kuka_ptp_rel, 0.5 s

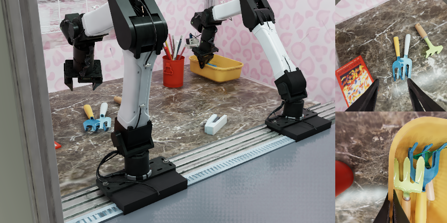R joints -4 133 113 -52 5 -7, 524 -358 67, 30 -10 -95, 1 -99 11, 4. L joints 1 78 56 -37 9 21, 340 284 154, 52 -15 -84, -37 -93 -6, 58. Camera -725 739 562, 74 -54 -40, -59 -81 1

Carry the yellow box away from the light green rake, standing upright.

R: PTP_REL {A1 0.00, A2 0.54, A3 -1.09, A4 1.69, A5 0.00, A6 0.00}
R: GRIP(0.0)
